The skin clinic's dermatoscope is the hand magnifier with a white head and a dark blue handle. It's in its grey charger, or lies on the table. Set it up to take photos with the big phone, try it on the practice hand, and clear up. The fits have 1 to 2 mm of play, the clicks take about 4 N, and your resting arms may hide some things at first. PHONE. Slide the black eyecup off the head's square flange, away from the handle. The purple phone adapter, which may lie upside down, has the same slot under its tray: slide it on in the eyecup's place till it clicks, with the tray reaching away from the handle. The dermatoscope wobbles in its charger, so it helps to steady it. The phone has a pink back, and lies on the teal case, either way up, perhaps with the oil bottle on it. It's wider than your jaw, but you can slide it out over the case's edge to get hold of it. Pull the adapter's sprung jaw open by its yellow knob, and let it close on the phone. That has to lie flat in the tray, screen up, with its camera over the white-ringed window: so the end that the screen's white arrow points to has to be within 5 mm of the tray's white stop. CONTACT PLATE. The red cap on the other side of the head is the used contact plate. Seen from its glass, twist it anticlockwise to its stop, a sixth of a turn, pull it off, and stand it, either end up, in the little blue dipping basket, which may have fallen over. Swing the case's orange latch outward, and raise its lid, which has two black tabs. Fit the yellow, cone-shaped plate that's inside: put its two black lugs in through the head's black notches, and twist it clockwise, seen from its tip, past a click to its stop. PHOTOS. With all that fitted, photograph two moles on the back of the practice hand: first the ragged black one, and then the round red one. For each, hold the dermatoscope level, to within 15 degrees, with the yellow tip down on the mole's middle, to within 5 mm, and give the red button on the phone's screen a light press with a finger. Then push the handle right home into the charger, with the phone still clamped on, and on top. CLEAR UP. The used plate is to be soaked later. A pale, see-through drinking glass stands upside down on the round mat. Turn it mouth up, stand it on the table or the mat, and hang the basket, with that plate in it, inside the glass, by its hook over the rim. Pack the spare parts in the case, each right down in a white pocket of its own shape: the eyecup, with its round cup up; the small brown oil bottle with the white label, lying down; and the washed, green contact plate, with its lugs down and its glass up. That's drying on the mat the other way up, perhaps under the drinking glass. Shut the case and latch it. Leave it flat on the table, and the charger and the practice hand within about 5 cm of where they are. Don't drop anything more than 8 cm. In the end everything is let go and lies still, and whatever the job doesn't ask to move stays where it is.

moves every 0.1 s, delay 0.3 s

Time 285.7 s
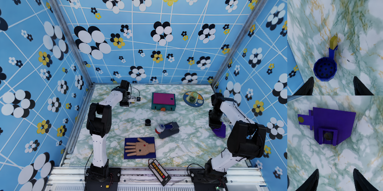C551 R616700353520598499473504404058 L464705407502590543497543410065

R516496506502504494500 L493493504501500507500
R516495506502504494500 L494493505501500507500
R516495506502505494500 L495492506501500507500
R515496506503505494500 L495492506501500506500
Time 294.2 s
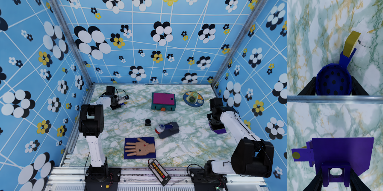C551 R614695349534592518514514402044 L445714406514585550540542418056

R464485510512470499500 L474478502516480478500
R464484510512471499500 L473477502515480479500
R464484510513471499500 L471478502515480479500
R463483510513471498500 L470477501515480480500
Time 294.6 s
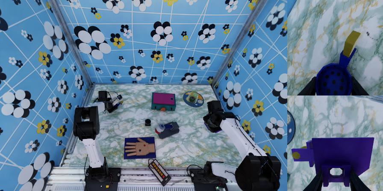C551 R605691348528590532540519411044 L438714402522578559563534430056

R463483509513471498500 L469478501515480480500
R462482509514472498500 L469477500515480481500
R462482509515472498500 L468477500515480481500
R462482509515472498500 L468477500515480482500
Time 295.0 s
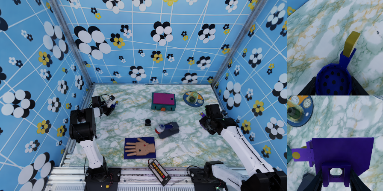C551 R597687347521587545564523426044 L432715399527569567581521446056

R461480509516472498500 L467476500515480482500
R461479509516473498500 L473484503514484487500
R460478508517473498500 L478492507513488491500
R460477508518473497500 L486495511512493496500
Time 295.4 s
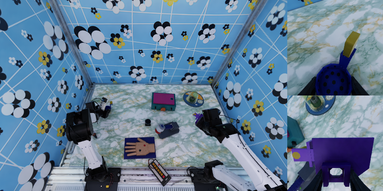C551 R588683345512582557582524448044 L424716395527560575593504463056

R460476507518473497500 L489497509510495499500
R461475507519474497500 L492496505507495500500
R461474507520475497500 L493496503505496501500
R462474506521476497500 L493496502503496501500
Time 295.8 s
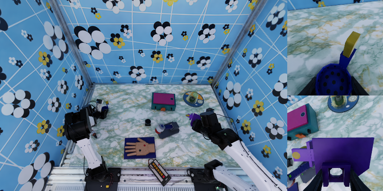C551 R578680343500576566594523474044 L420717396526551582596496472055

R462473506521476497500 L493496501503496501500
R463471506522477497500 L493496501502496501515
R463470505523477498500 L493496501502496501515
R463470504524477498500 L493493503503497501510
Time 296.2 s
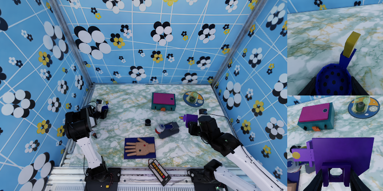C551 R569677341487568572598517501044 L419717396525549583596497473055

R463469503524477499500 L494491504504498501500
R463467503525478499500 L495491504504498501500
R462466503525478500500 L496491503503499501500
R462466501526478500500 L498491504503500501500
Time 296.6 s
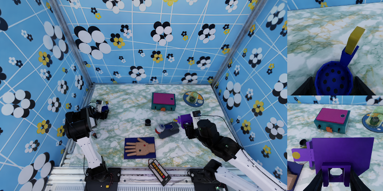C551 R561674340475560576596507525044 L419719396524550583597496475069

R463465500527478501500 L499492504503501501500
R463464499527477501500 L500492503503501501500
R463462498528477502500 L501492504503501501500
R463461497528477503500 L501492504503501501500
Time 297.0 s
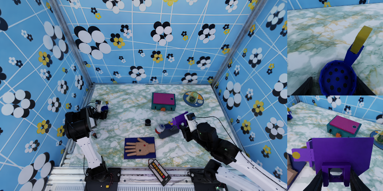C551 R554671338464550578589494545044 L417719395521550584597496477069

R463462495529477503500 L501492503503501501500
R464461494530477504500 L500492503503501501500
R465460493530477505500 L501493503503501501500
R471461494525482507500 L501493503503501501500
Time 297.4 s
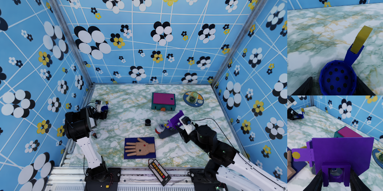C551 R547669337452540578578477559044 L417719395521550584597496477069

R474460494524483508500 L500493503503501501500
R476461494523484508500 L501494502
R477465493523484507500 L501495502
R480467494519487508500 L501496501
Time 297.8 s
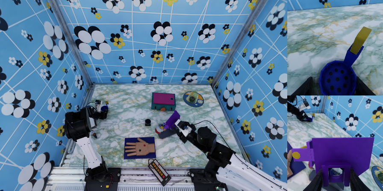C551 R541667337442530576566463565044 L417718396521549584597497477069

R482466494519487508500 L501497501
R483466495519488508500 L501497501
R483468494520487508500 L501497500
R484469493519487508500 L501498500
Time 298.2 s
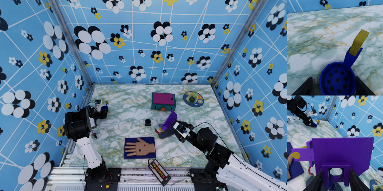C551 R537664335434521572558453567044 L417718396521548585597498477069

R487469494516489509500
R489469494514492509500
R491470494511493510500
R492472494510494510500
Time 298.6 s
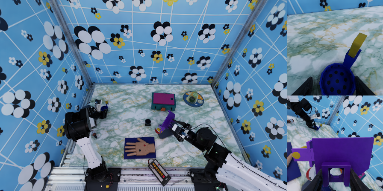C551 R535664335429517569552446566044 L417717396521548585597498477069

R493474494509494510500
R493475494508495509500
R494476495508496509500
R496477497507497508500
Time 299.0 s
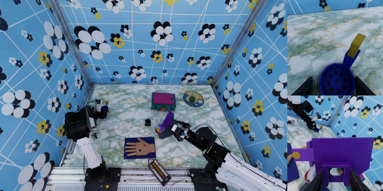C551 R534663335427514567550444566044 L417717396522548585597498477069

R498481498506498507500
R499486499504499505500
R500490500503500503500
R500495501
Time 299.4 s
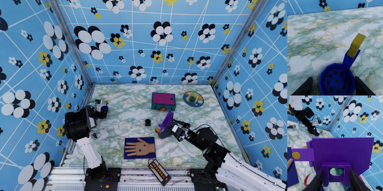C551 R533659334425508565550443565044 L417717396522548585597498477069

R501498501
hold
hold
hold
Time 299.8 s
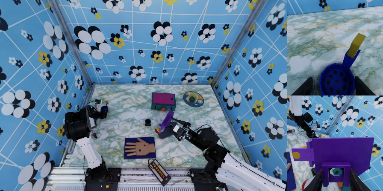C551 R532656334424503565552443564044 L417717396522548585597498477069

L498492490
L496484480
L494476471
L495473469
L516475472491501495496
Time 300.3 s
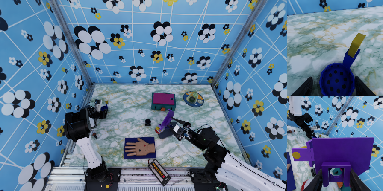C551 R532656334424503565552443564044 L417716395521548585597498477069

L537478474482501490500
L552479475475500486492
L557482474470498483494
L552484474468494483491
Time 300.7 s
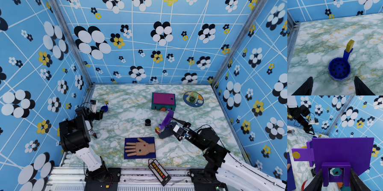C551 R532656334424503565552443564044 L415704387520546586598498478067

L548486472466492483494
L548486469465492484492
L547485468464492484494
L547482467464491485491
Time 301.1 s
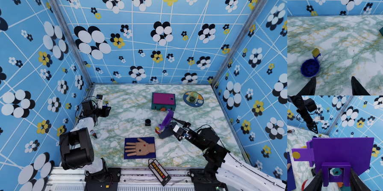C551 R532656334424503565552443564044 L434692383530558576595482476056

L547480466465491485494
L547479465465492486492
L547479464465492487494
L547479465465492487492
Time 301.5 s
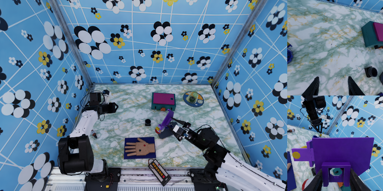C551 R532657334424504565552443564044 L451683377540570559591462485046

L549483465464493487494
L549484465463493486494
L550482465463494486500
L550479465463494486500
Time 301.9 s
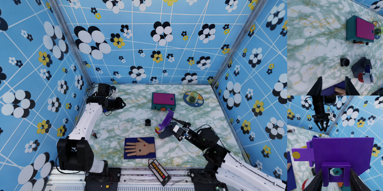C551 R532657334424504565552443564044 L466671371548576544585448498036

L551476465463495486500
L551476465463495486500
L551476465463495487500
L551475465463495487500
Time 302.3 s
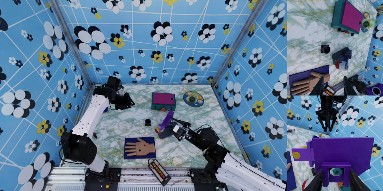C551 R532657334424504565552443564044 L483661365559577525576437515032

L552474466463496487500
L551473467463496487500
L552473468463496488500
L552472468463496488500
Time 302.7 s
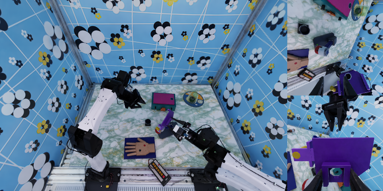C551 R532657334424504565552443564044 L499651358570571508566432532032

L552470470463497488500
L535481477470497492500
L520492487478498497500
L508501493485498500500
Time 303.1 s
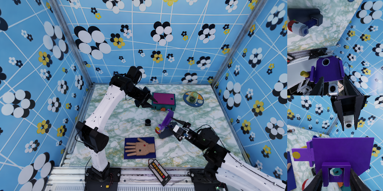C551 R532657334424504565552443564044 L516640351580560492555433551032

L505504496489499501500
L504505496491500501500
L504506497492500501500
L503506498494500502500
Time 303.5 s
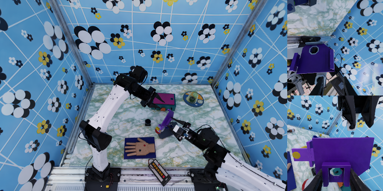C551 R532657334424504565552443564044 L522636347583553485550439561032

L501505498496500502500
L500502497
L499499497
L500498497
